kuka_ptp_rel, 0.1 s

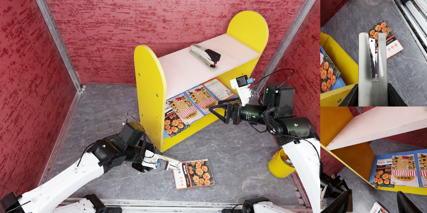R joints 9 65 78 -42 -43 5, 287 -143 372, 53 76 -37, 66 -64 -39, 68. L joints -41 60 50 -40 24 68, 171 62 190, 17 -70 -70, -83 28 -48, 36. Camera -133 64 871, 64 -1 -77, 1 -100 2

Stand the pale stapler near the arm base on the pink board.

R: PTP_REL {A1 0.57, A2 -1.49, A3 -2.90, A4 0.26, A5 -1.52, A6 1.15}
R: GRIP(70.0)
L: PTP_REL {A1 -1.72, A2 0.12, A3 0.18, A4 2.05, A5 -2.08, A6 -1.25}
L: GRIP(0.0)
